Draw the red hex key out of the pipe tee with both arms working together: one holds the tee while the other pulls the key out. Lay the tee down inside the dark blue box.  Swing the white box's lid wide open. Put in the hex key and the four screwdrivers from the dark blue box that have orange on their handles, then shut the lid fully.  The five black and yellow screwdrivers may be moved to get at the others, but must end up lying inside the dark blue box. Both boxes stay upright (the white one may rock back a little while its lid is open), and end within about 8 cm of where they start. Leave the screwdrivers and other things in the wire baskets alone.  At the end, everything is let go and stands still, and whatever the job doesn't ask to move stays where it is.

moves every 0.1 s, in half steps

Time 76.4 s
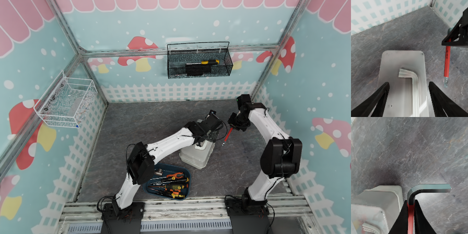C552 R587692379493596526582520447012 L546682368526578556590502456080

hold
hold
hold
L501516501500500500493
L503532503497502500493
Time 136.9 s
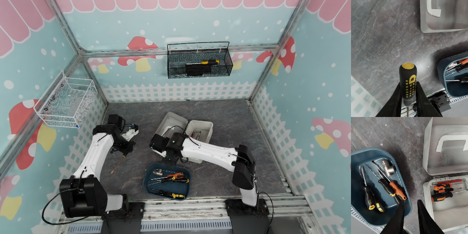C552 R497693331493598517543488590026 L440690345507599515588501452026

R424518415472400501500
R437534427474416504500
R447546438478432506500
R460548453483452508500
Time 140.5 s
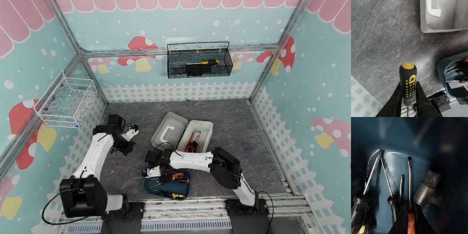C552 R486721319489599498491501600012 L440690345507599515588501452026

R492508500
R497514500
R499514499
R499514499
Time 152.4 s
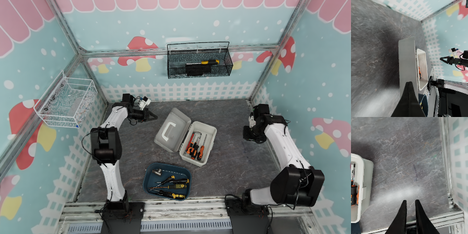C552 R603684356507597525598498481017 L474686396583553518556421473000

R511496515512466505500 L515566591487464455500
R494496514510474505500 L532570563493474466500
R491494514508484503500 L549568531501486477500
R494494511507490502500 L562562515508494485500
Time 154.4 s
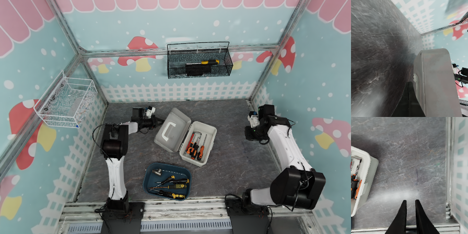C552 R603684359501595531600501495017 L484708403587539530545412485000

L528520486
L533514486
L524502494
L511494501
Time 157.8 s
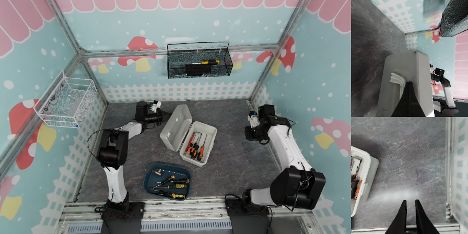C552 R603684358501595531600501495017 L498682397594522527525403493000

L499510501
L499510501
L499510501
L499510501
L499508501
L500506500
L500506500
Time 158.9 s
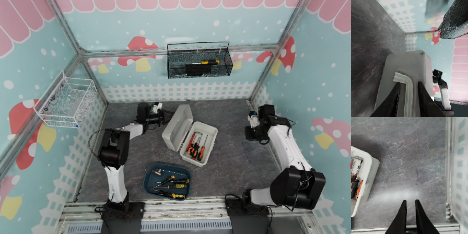C552 R603684358501595531600501495017 L501683396594521527521402500043

L551492476495498483528
L551484479499498484515
L543478483504498486507
L536476484508500488500
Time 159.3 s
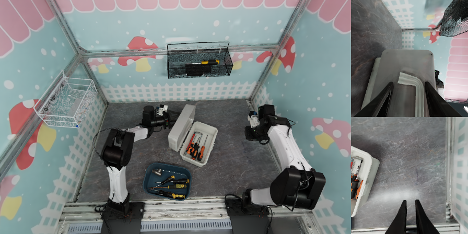C552 R603684358501595531600501495017 L510682392596515525515401503064

L520482490509498492500
L507490496506496495500
L500494500506496497500
L497496500504496499500
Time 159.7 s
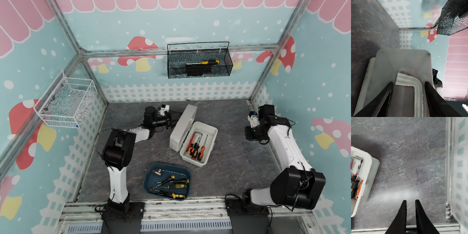C552 R603684358501595531600501495017 L512680391596512525512401502064

hold
hold
hold
L499496499
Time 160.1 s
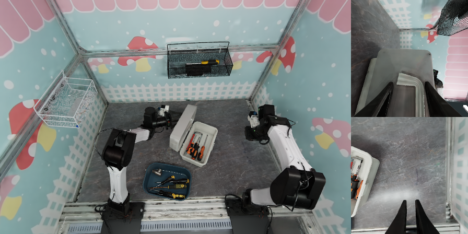C552 R603684358501595531600501495017 L511681391596512526512401501064

L500494497
L501494499
L501494499
L501494499
L501494499
L501494499
L501494499
L501494499
L501494499
L500494500
L500494500
L500494500
L500494500
L500494500
L500494500
L500494500
L500494500
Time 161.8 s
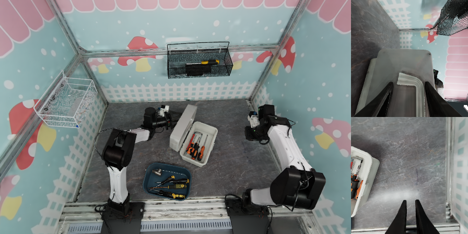C552 R603684358501595531600501495017 L511681391596512527512401501064

L500496500501500499480
L500496500501500499480
L500498500500500500488
L500502500500500500492
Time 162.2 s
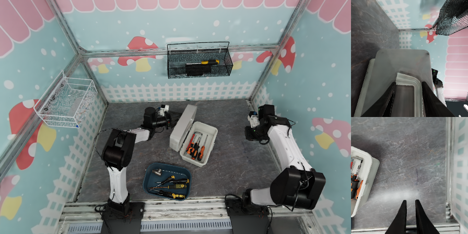C552 R603684358501595531600501495017 L511680391596512527512401500052

L500502500500500500492
L500502500500500500492
L506498500511498512490
L513496502521496524490
L526490499529494541490
L536488495535494554490
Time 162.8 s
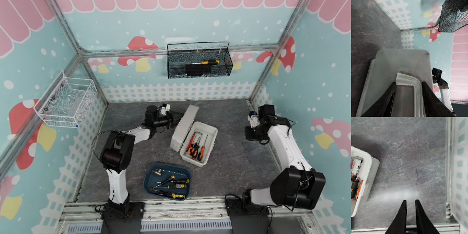C552 R603684358501595531600501495017 L514679390594520528522403495052

L543490491536494561490
L542494490535494566490
L537500491533494567490
L535504491532492568490
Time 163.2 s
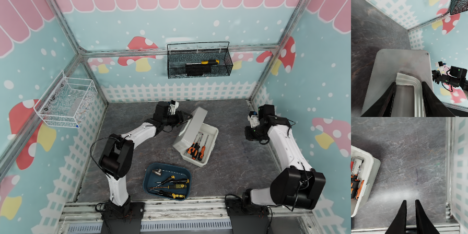C552 R603684358501595531600501495017 L524677386585541532549415481052

L530510492529492568490
L526514490529490568490
L523520493528490567490
L521522497526490565490
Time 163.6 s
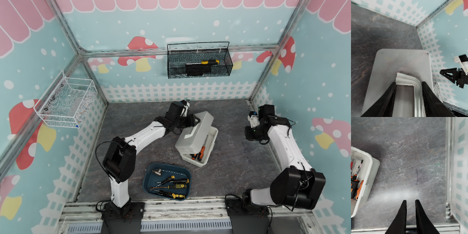C552 R603684358501595531600501495017 L532677381569561539572437470052

L523528501526490562490
L524536503528492564490
L520542504525492561490
L518540502524492557490
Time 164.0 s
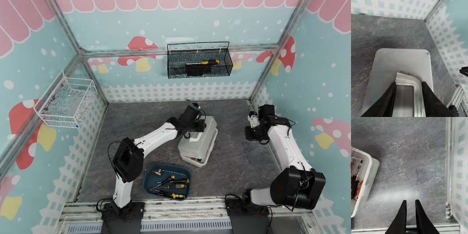C552 R603684358501595531600501495017 L539682377550573547586464464052

L514536506523492549490
L511532506522494545490
L509534508520494544490
L509536508520494544490
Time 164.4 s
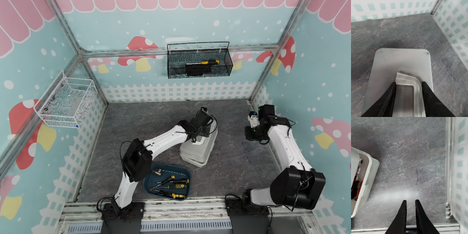C552 R603684358501595531600501495017 L544686375536577553591485461052

L510534505516496536490
L510532505513498529490
L504522507507498520490
L498518510505498514490
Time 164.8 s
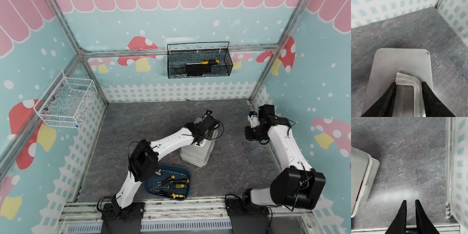C552 R603684358501595531600501495017 L546689374527578557592497461052

L497514511504498510490
L495514510502498509490
L495514510502498509522
L497512511502498509522
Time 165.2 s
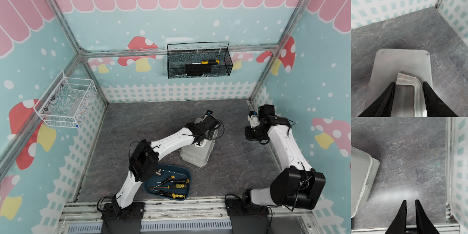C552 R603684358501595531600501495017 L546689374527578557592497461056

L495514510502498509516
L493526504500498508500
L490532498495500510500
L492526497495500507500
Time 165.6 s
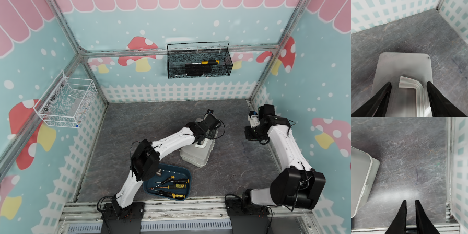C552 R603684358501595531600501495017 L546689376525577559592500461072

L491496492
L492466491
L493422474
L497378460
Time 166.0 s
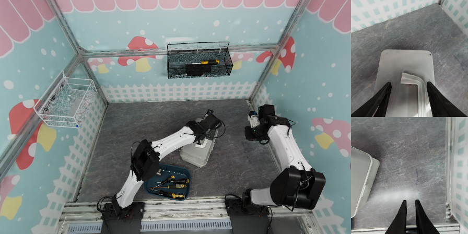C552 R603684358501595531600501495017 L545688374522579557592503461072

L500376428
L498388399
L490416405
L488428427500494494500
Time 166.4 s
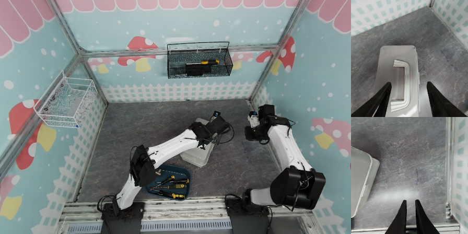C552 R603684358501595531600501495017 L549676360523579557590504457072

L483440467502492493500
L481448490503490492500
L482450500503492489500
L486452502503494489500
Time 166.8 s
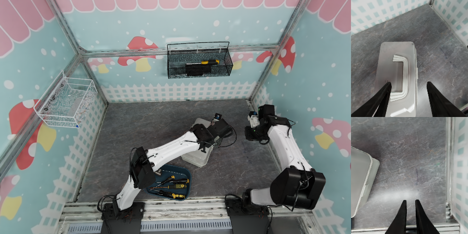C552 R603684358501595531600501495017 L548675357521580556591506459072

L489450502505494488500
L489450502505496488500
L491454502503496489500
L493466504503496492500
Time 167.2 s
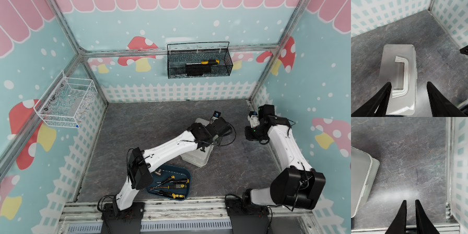C552 R603684358501595531600501495017 L547669357524578558592502460072

L496488504
L498506504
L500510503
L500510503
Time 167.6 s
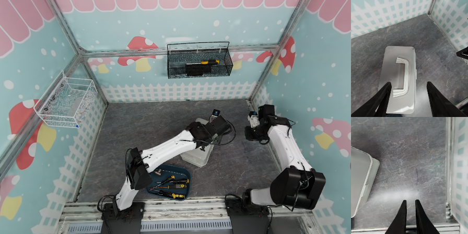C552 R603684358501595531600501495017 L547667357524577559592501461072

L501510501
L501510501
L501510501
L503510500
L501510499
L501510501
L500508500
L500508500
L501508499
L500508500
L500508500
L500508500
L503506500
L503506500
L503504500
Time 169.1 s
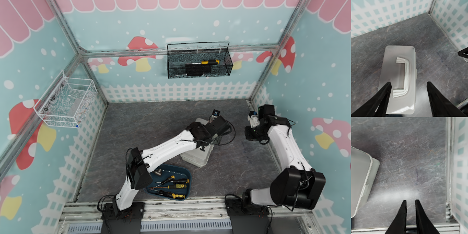C552 R603684358501595531600501495017 L547668357523578559592502461072

hold
hold
hold
hold
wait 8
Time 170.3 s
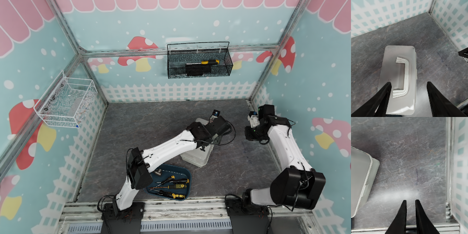C552 R603684358501595531600501495017 L547668357523578559592502461072

hold
hold
hold
hold
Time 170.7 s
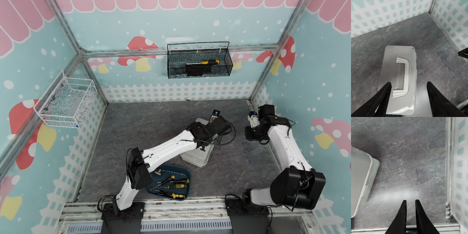C552 R603684358501595531600501495017 L547668357523577559592502461072

done
